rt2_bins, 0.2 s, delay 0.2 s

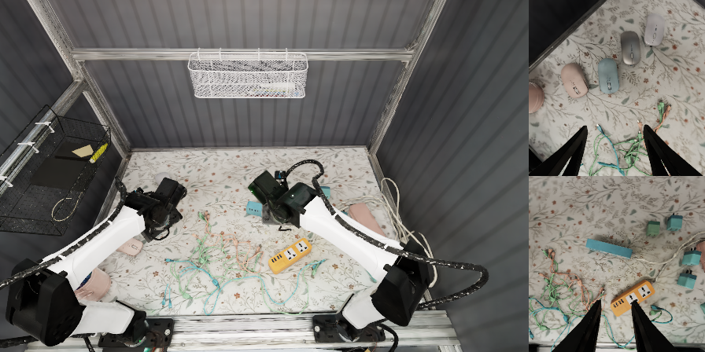R 278 -110 205, 48 2 -88, -1 -100 -3, 41. L 287 267 144, 37 33 -87, 68 -73 1, 74. Camera -124 -63 885, 63 -1 -78, -2 -100 0

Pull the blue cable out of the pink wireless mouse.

0 130 119 129 128 128 119 143 129 126 131 128 128 124 59
